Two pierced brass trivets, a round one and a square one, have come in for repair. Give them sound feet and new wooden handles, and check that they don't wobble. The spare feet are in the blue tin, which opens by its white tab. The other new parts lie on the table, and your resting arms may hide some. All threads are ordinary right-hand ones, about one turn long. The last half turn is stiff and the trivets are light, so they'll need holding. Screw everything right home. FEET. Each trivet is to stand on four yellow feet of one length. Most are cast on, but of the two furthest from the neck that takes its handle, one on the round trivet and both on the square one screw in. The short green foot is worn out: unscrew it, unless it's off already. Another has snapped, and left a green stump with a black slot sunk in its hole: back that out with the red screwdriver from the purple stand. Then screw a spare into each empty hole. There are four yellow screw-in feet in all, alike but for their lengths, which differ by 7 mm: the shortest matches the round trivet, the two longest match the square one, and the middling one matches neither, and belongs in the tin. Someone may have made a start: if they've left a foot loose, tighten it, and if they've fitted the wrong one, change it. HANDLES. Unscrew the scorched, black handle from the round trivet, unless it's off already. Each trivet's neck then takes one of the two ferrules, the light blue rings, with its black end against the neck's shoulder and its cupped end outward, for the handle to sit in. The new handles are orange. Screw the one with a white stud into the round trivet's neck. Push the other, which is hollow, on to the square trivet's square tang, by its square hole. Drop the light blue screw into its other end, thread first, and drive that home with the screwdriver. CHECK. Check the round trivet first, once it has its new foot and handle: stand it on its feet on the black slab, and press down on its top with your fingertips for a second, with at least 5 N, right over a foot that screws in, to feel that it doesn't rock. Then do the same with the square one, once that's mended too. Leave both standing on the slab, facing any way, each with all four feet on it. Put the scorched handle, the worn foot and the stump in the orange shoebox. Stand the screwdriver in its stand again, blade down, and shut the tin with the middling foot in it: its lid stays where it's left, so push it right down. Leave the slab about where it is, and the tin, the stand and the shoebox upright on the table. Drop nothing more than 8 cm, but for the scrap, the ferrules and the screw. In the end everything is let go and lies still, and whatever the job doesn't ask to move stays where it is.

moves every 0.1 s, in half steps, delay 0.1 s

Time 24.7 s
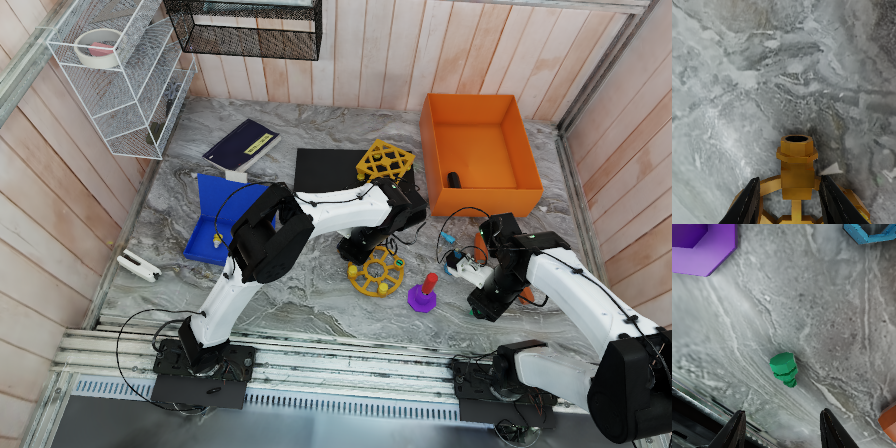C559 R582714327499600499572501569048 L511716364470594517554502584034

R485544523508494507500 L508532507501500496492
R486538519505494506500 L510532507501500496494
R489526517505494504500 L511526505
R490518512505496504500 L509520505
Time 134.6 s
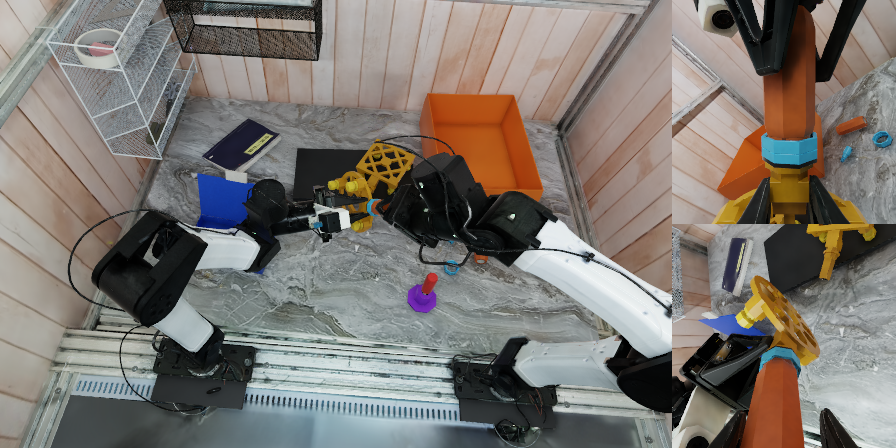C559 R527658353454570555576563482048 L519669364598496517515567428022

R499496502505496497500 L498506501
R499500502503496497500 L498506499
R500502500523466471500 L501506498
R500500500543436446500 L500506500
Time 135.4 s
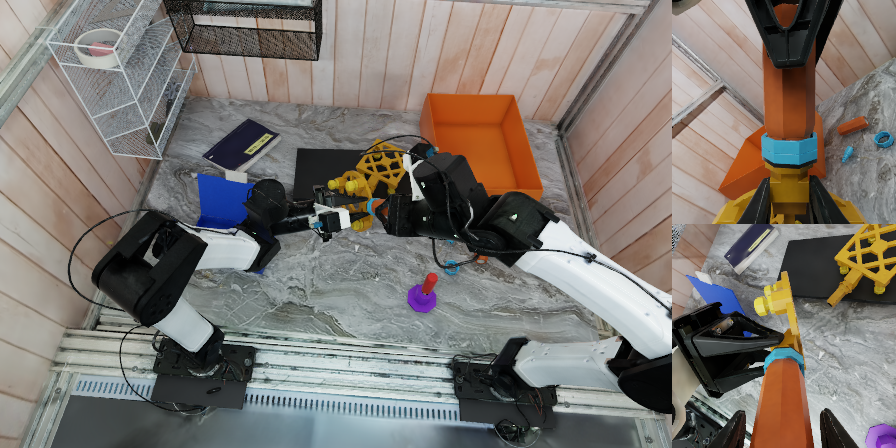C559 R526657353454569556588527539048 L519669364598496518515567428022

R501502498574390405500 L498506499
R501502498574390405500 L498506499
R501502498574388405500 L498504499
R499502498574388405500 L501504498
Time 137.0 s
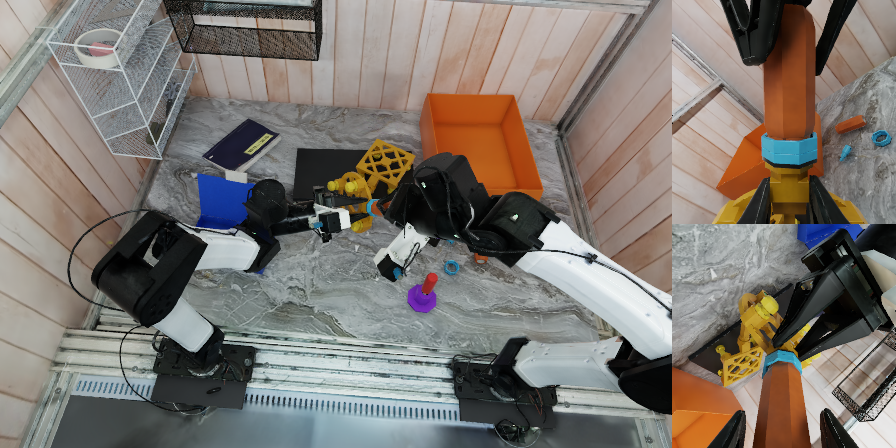C559 R527658353455569557424437516048 L518670364598497518515567427022

R497502495
R497502495
R499502498
hold
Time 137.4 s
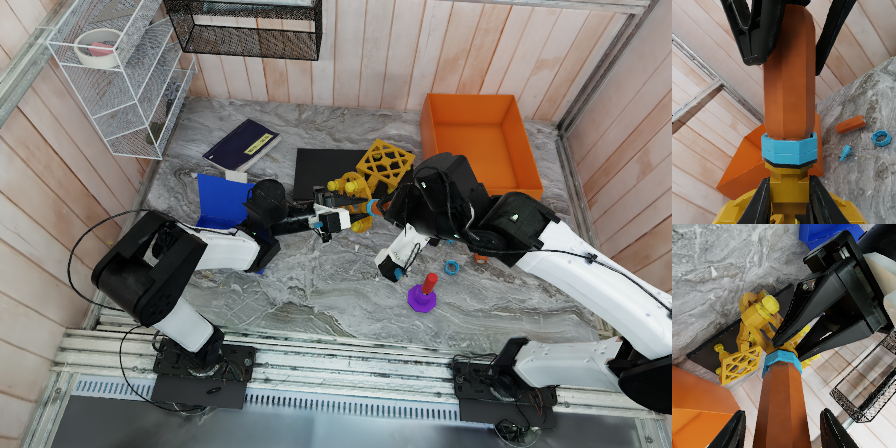C559 R527658353455569557423438515048 L518670364598497518515567427022

hold
hold
hold
hold
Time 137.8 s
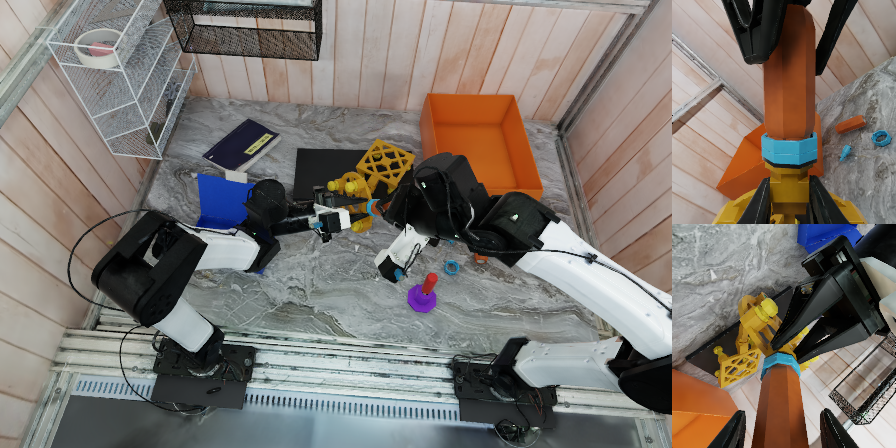C559 R527658353454569556423437514048 L518670364598497518515567427022

hold
R502502501481528522500
R500502500462556545500
R501500498445578565500
R501502498436590575500
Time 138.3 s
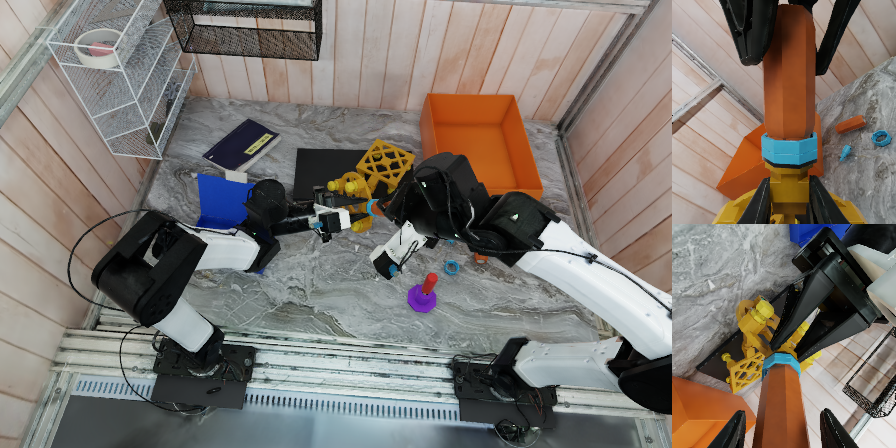C559 R527658353454569556438430536048 L518670364598497518515567427022

R504502501450568556500
R505502504463542533500
R503502503478522517495
R500506500487510509495
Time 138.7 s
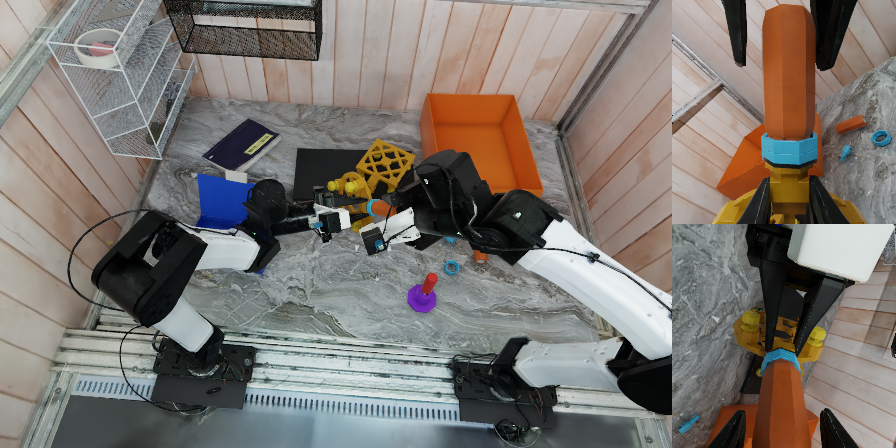C559 R528656354454569556468428562046 L518670364598497518515567427022

R497516497489506503495
R497518497492504500495
R498518499492502498495
R498514499494502498495
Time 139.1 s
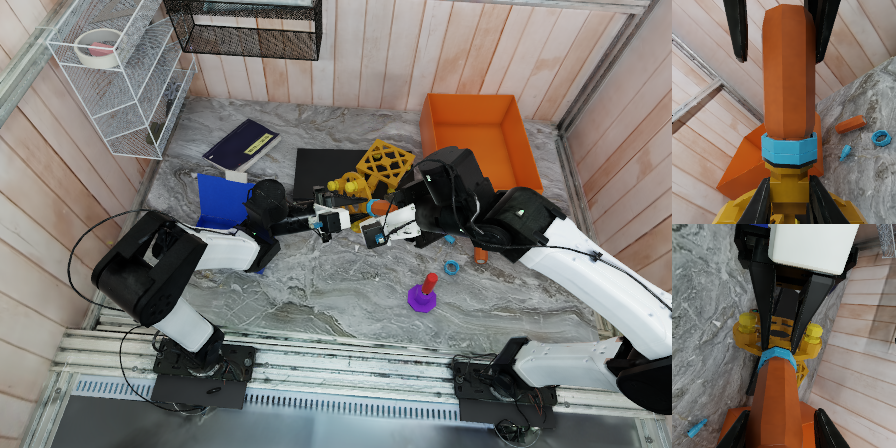C559 R528656353454570555471430565039 L518670364598497518515567427022

R498510499496500499495
R500506500498500499495
R500502500500500500495
R500504500501500498495
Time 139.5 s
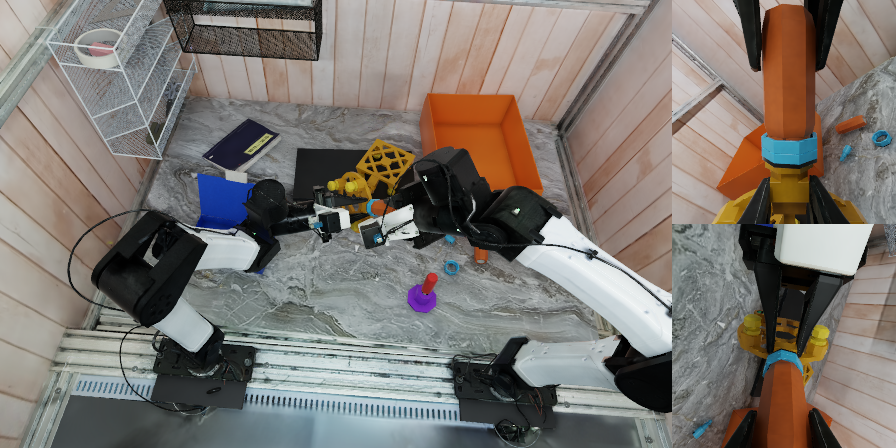C559 R527657353454571554471431566032 L518670364598497518515567427022

R500502500501500498495
R500504500501500498495
R502502501501500498495
R502502501501500498495
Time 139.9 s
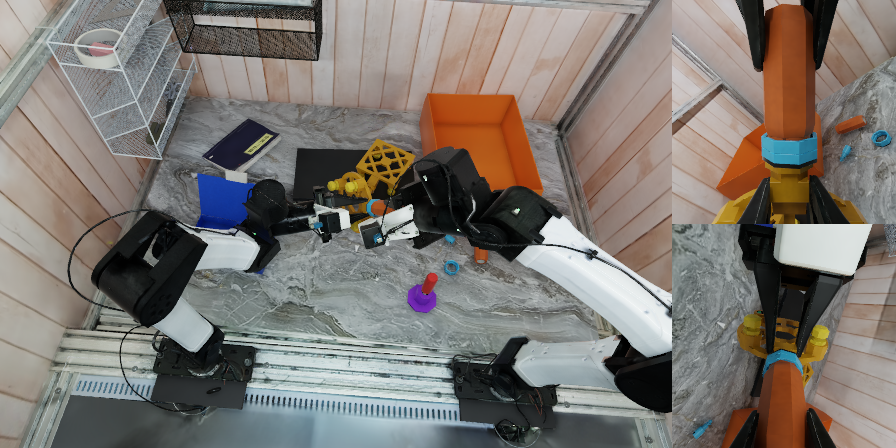C559 R527657353454571554471431566029 L519670364598497518515567427022

R502502501501500498508
R500504500480532525500
R500504500458564550500
R499504502439592574500
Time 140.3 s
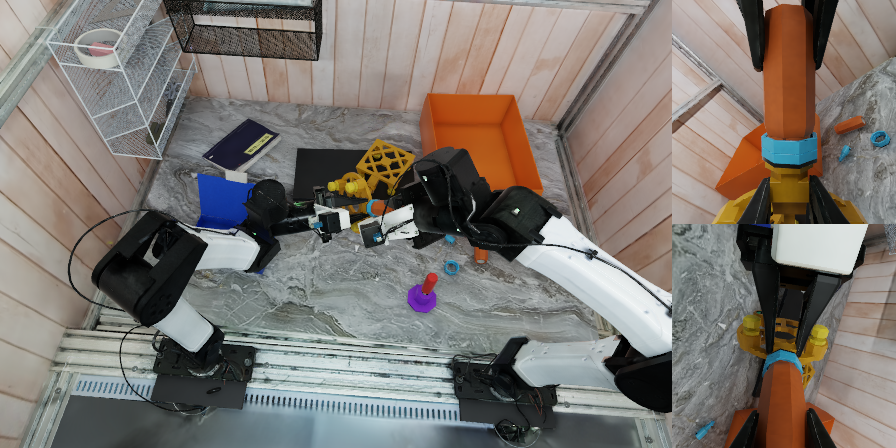C559 R527658353454571553480433572030 L519670364599498517514565426022

R499502502430610590500 L499496502
R499500504424618596508 L499494504
R497500503423622600500 L499492504
R499496504423620600500 L499490502
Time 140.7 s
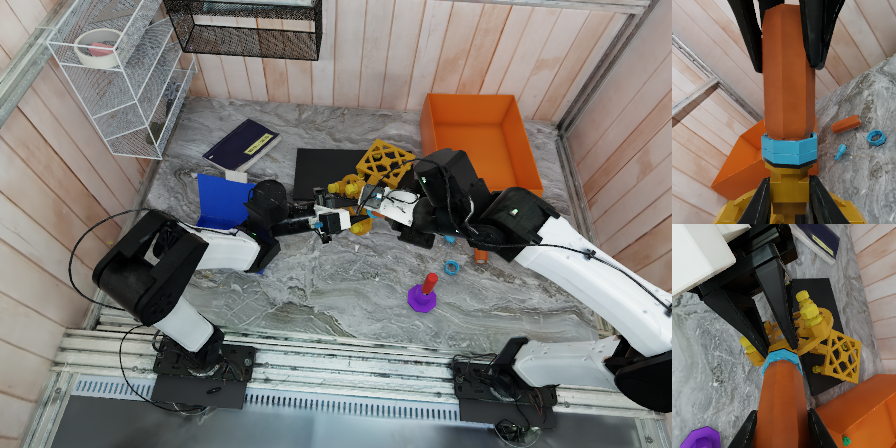C559 R527658353455571554544465583030 L519671364598498518515566426022

R499496504423620600500 L500492500
R498496501443588575500 L501492498
R498494501464556550500 L501492498
R498494501483530528500 L501494498
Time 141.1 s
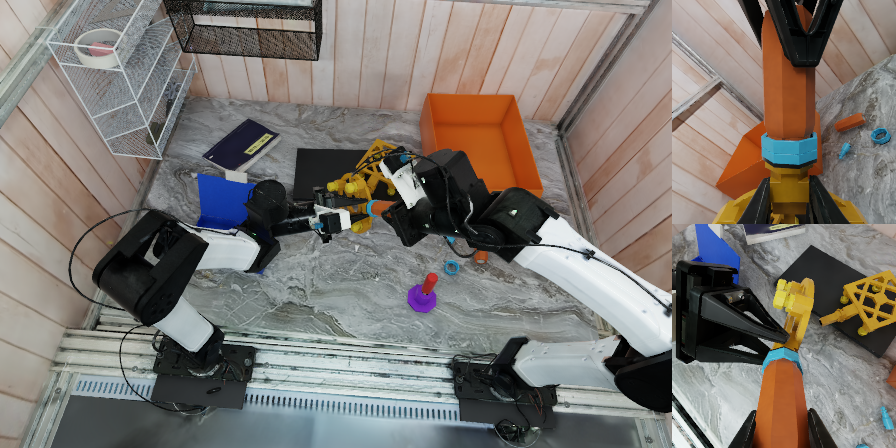C559 R527658354455571553582510556029 L518670364598498518515567427022

R498494501493516517508 L499496498
R498494501499508510500 L501496496
R499494502500506508500 L501496496
R499494502500504506500 L501496496
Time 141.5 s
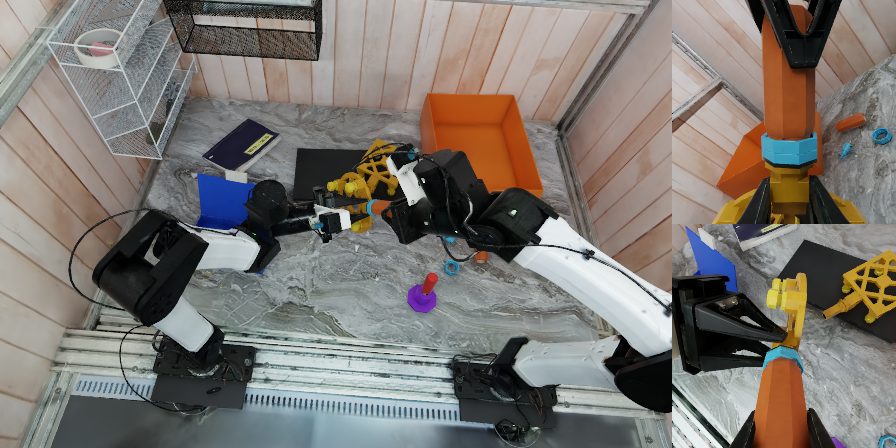C559 R527659354455571553584515551029 L518671364598498518515567427022

R499492504503504505500 L499494498
R499490504 L501492498
R499492504 L501494498
R499492504 L500494500
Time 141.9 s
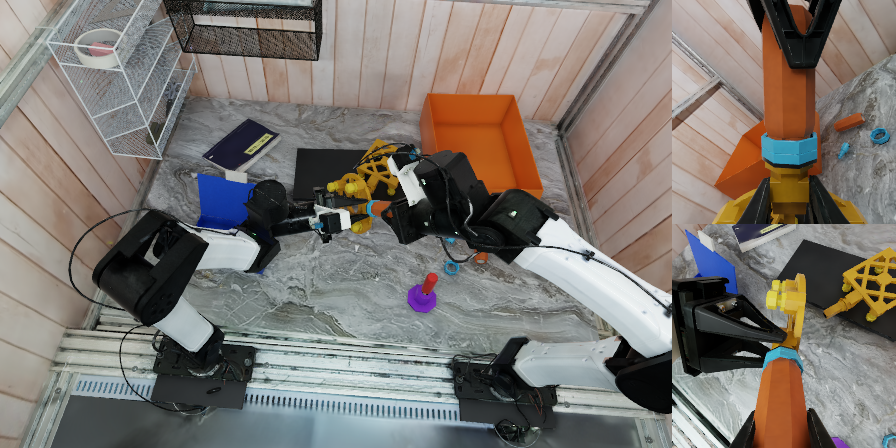C559 R527659354454571553585517550029 L518671364598498518515566427022

R499492504 L498494499
R499492504 L500494500
R499492502482530526500 L500494500
R499492502460562551500 L500494500
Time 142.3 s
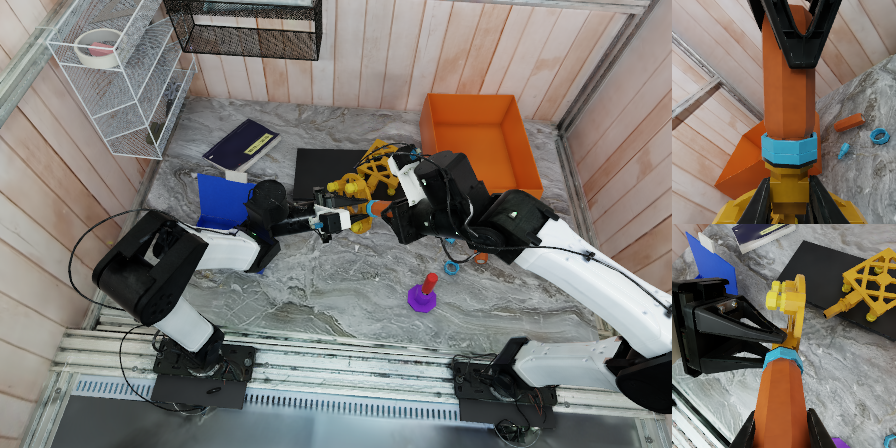C559 R527659354454571554586519548030 L518671364598498518515566426022

R499494502463556548500 L500494500
R499496502473540534500 L500496500
R502496501486520519500 L500496500
R502498501493510510500
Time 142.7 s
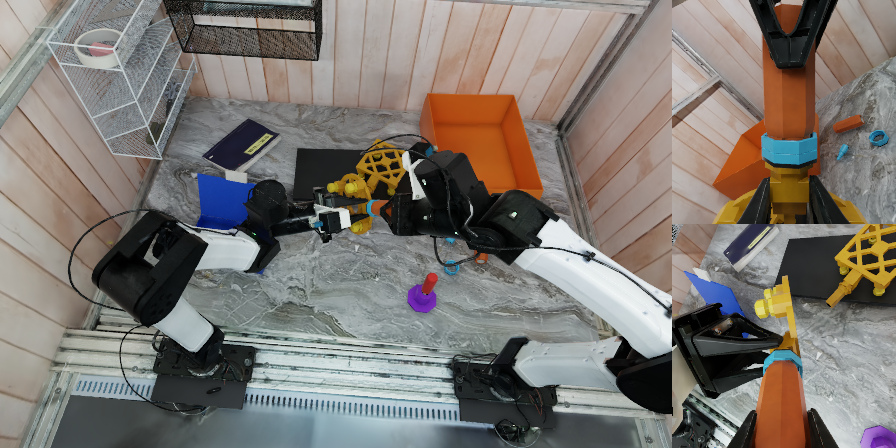C559 R527658354454570555589540523031 L518670364598498518515565425022

R500498500496504505500
hold
hold
hold
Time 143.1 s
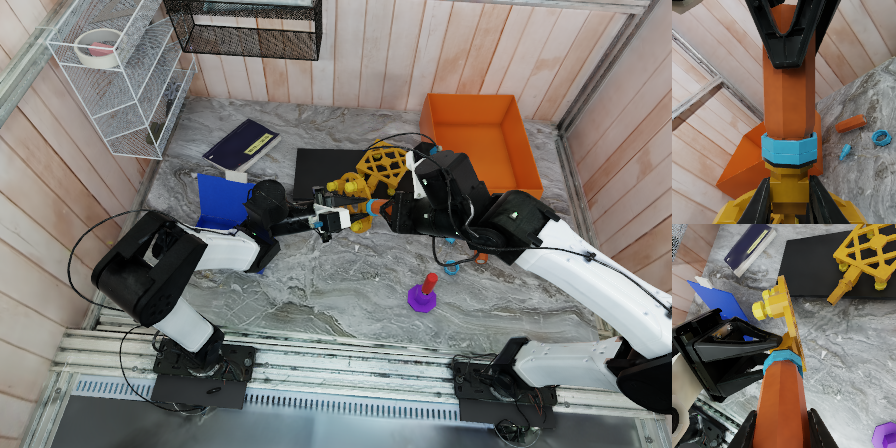C559 R527658354453569555588543520031 L518670364598497519516566427022

hold
R501502498499498498518
R499502498499498498518
R501502498501498498511
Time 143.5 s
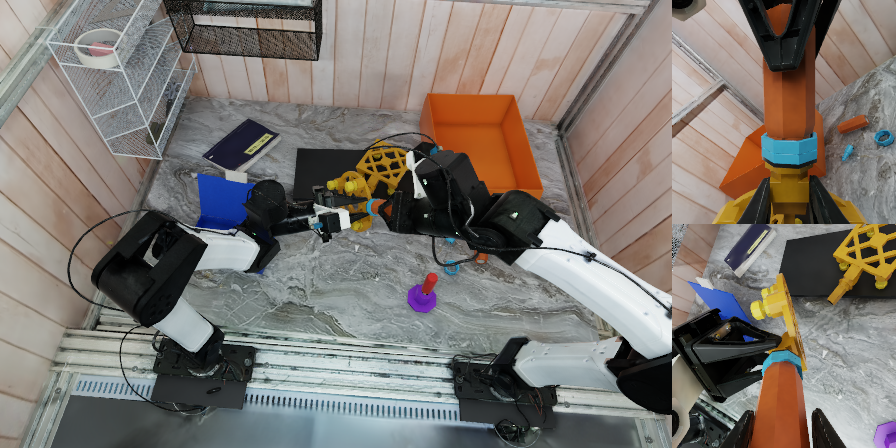C559 R527658354453569555588544519048 L518669364598496518516569429022

L501510502491500503490
L501512504491498503490
L501510504491498503490
L501512504491498503490
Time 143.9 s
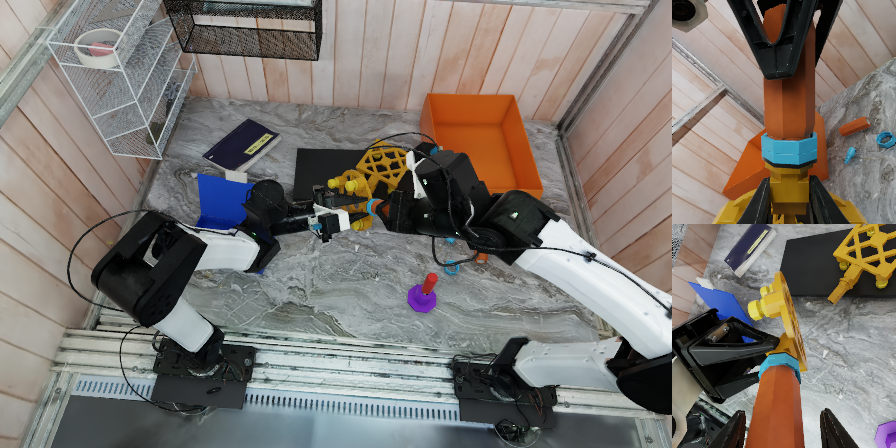C559 R527658354453569555588544520048 L518669364598496517515569429022

L499510504491500502490
R501502498479528523500 L499506504493500502490
R501502498459560548500 L499504502
R501502498460556544500 L499504502
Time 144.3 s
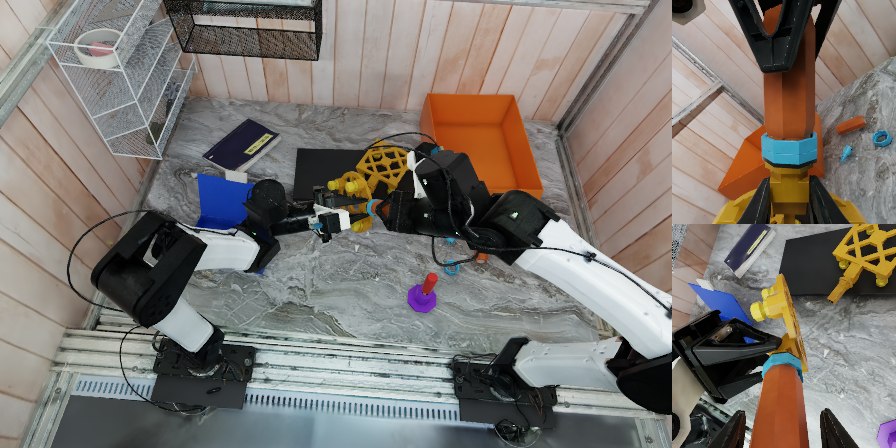C559 R527658354453569555586551509048 L519669364598497517515567427022

R502502501472540531500
R504502501463552541500
R502502501449574560500
R502502499456562552500
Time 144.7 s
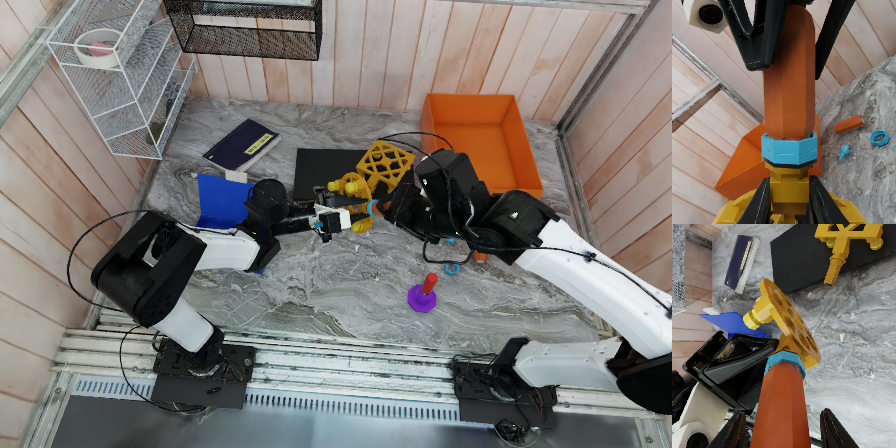C559 R527658354453569555572566478048 L519670364598498517514566427022

R502502499470542533500
R502502501484524518500
R502502499491514510500
R502502501494508505500
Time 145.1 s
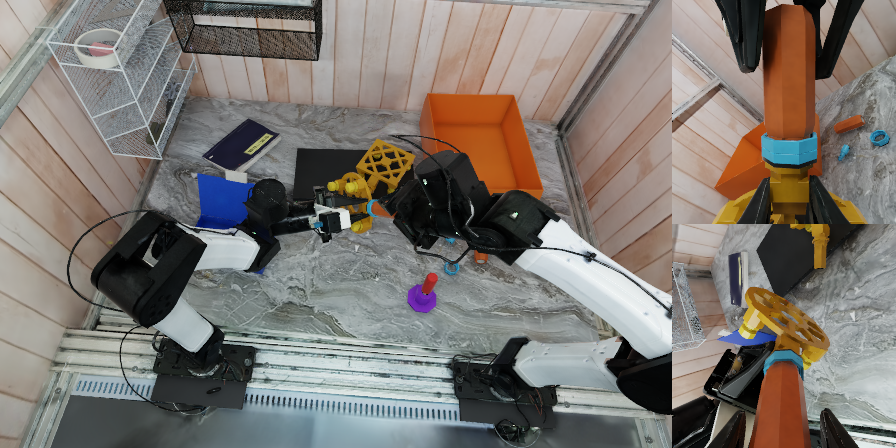C559 R527658354453569555558571460048 L518670364598498517514566427022

R504502501497506503500
hold
hold
hold
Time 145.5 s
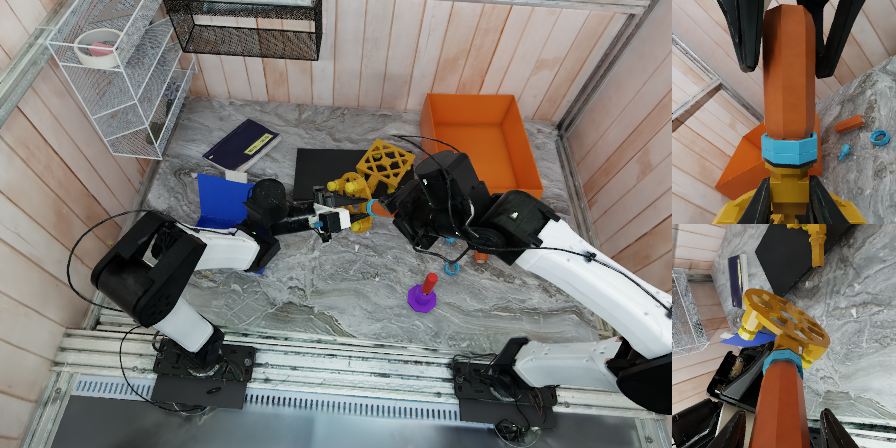C559 R527658354453569555555572457048 L518670364598498518515566427022

R502502501481528522500
R502502501462554543500
R502502501466548538495
R502502501476534524495
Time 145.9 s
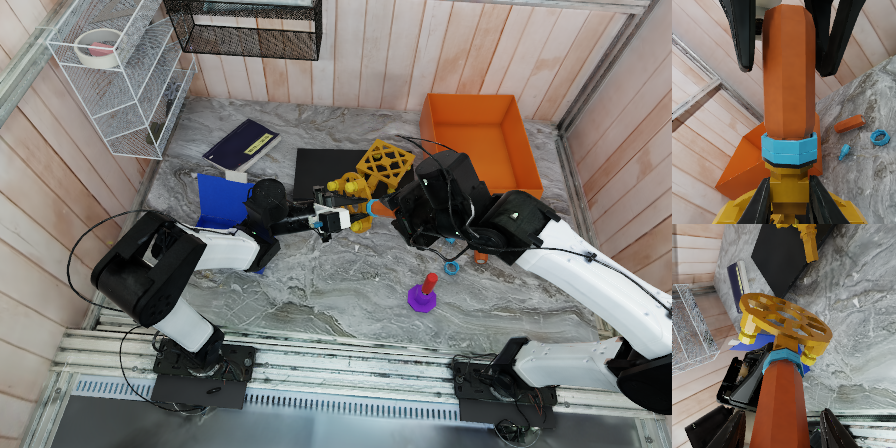C559 R527657354453569555537572441046 L518670364598498518515566427022

R502502501488518511491
R502502501494510505491
R504502501498506501491
R504502501498502499491
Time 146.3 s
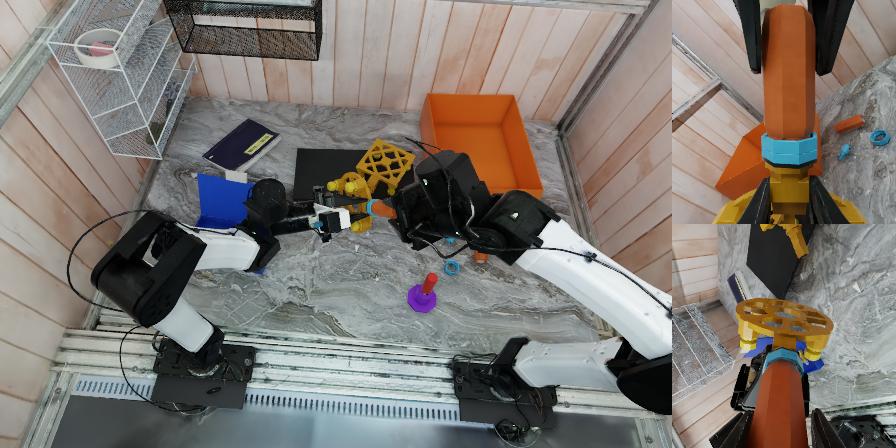C559 R527657354453569555528571435034 L518670364598498518515566427022

R504502501499500498491
R502502501501500498491
R501502498501500498491
R502502501499500498495
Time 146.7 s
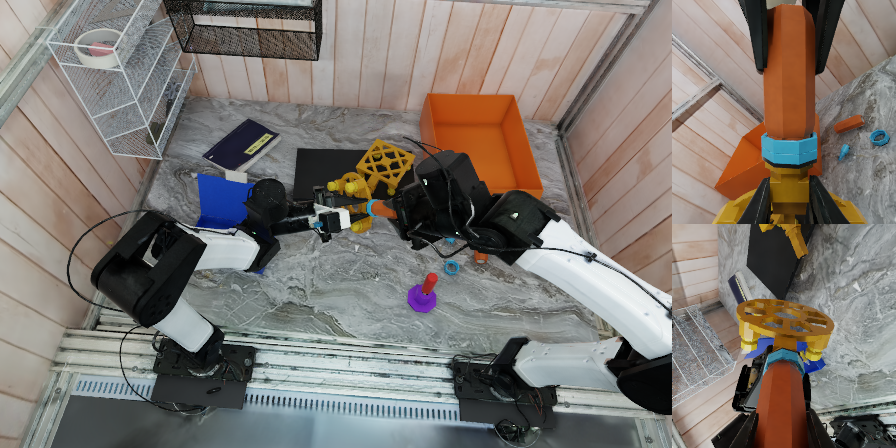C559 R527657354453569555528571435029 L518670364598498517514566427022

R504502501499500498495
R502502501488516511495
R501502498476532526506
R507502504469534535500
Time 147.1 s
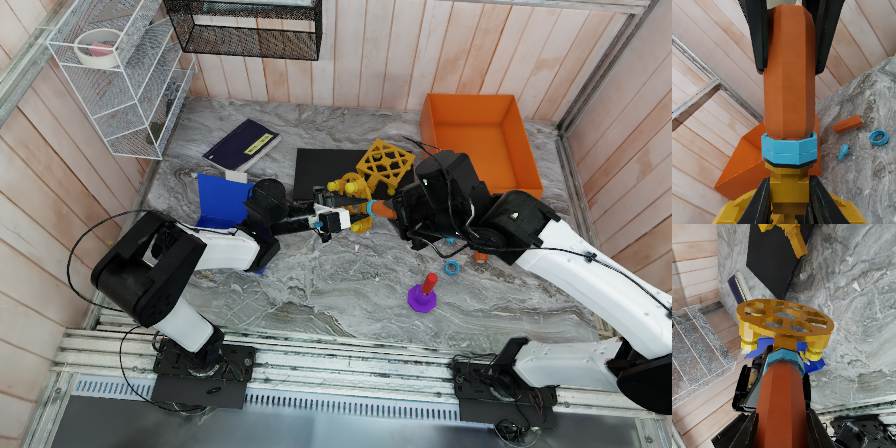C559 R527658354453570554526570433029 L519670363599499516513565425022

R504498507474530532500 L499494504
R503496509479524527500 L500492506505494497490
R503494509486520521500 L500492506507494498490
R503496509489518517500 L500492506507494498490
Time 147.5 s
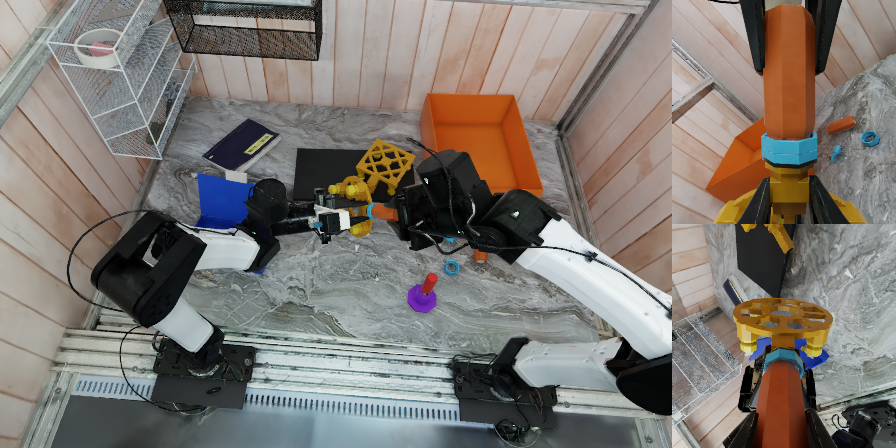C559 R527658353451570552517566427030 L519671363599499515512564424022

R503496509491518516500 L498492506507494498490
R502496509492516514500 L498492506507496498490
R502494509492516514500 L498492506507496498490
R502496507492514512500 L499492504507496498490
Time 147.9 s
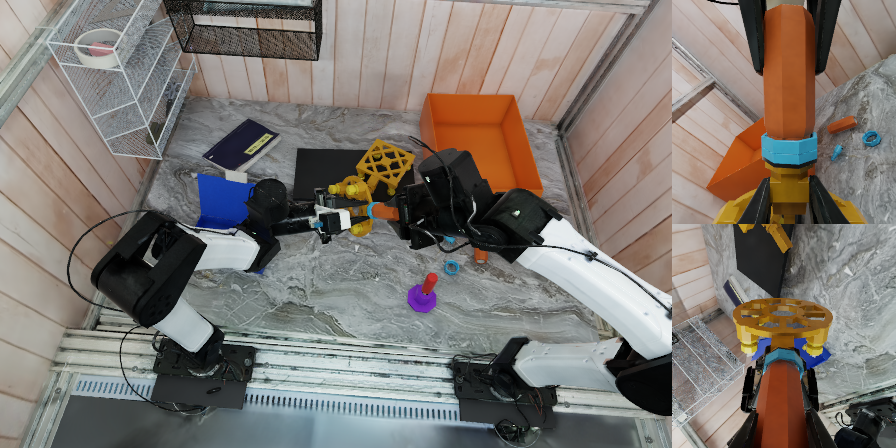C559 R527658354451570552515565426030 L519671363599499516513564425022

R501496504493514510500 L499494504505498497490
R501498502493514510500 L499496502
R501498502493514508500
R501500502493512508500
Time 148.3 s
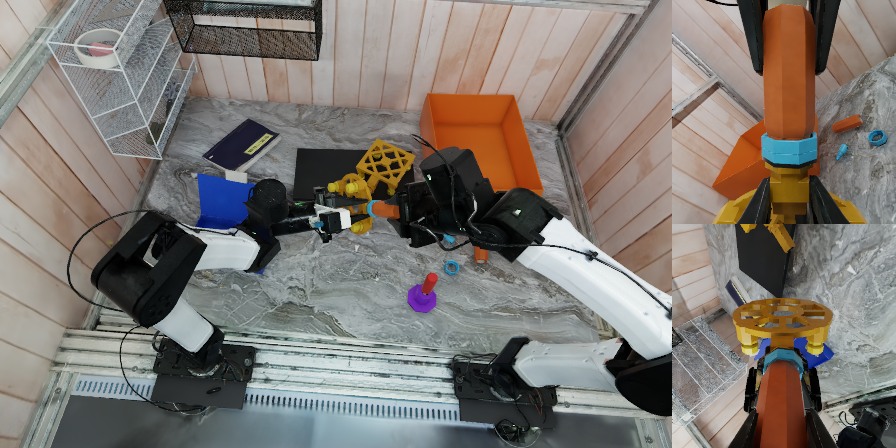C559 R527658354450569552513566426030 L519670364598498518514566426022

R502500501493512508500
R502502501491512508500
R502502501491512508500
R502502501491512508500
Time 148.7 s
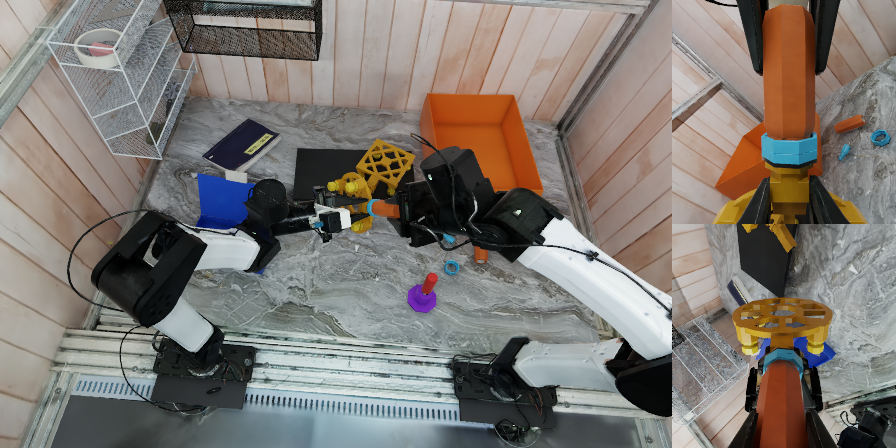C559 R527657354450569553513566426030 L519670364598498518515566427022

R500502500491512508500
R500502500491512508500 L499500496
R500502500491512508519 L499500496
R500502500491512508519
